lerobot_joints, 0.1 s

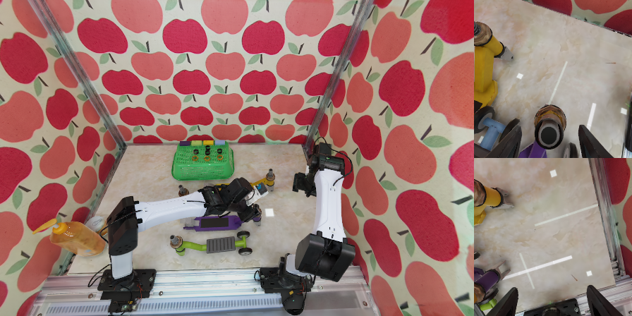R joints -17 79 86 -82 0 -1, 257 -379 222, 23 -7 -97, -28 -96 0, 65. L joints -65 111 92 -26 3 -1, 220 -184 159, 25 -65 -72, -91 -40 5, 57. Camera -142 -90 879, 66 -3 -75, -2 -100 2
{"right_j1.pos": -16.7, "right_j2.pos": 79.5, "right_j3.pos": 85.7, "right_j4.pos": -82.0, "right_j5.pos": -0.2, "right_j6.pos": -1.1, "right_grip.pos": 73, "left_j1.pos": -64.9, "left_j2.pos": 111.4, "left_j3.pos": 91.6, "left_j4.pos": -26.0, "left_j5.pos": 2.5, "left_j6.pos": -1.2, "left_grip.pos": 64}

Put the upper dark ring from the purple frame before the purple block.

{"right_j1.pos": -16.7, "right_j2.pos": 79.5, "right_j3.pos": 85.7, "right_j4.pos": -82.0, "right_j5.pos": -0.2, "right_j6.pos": -1.1, "right_grip.pos": 74, "left_j1.pos": -64.9, "left_j2.pos": 111.4, "left_j3.pos": 91.6, "left_j4.pos": -26.0, "left_j5.pos": 2.4, "left_j6.pos": -1.2, "left_grip.pos": 21}
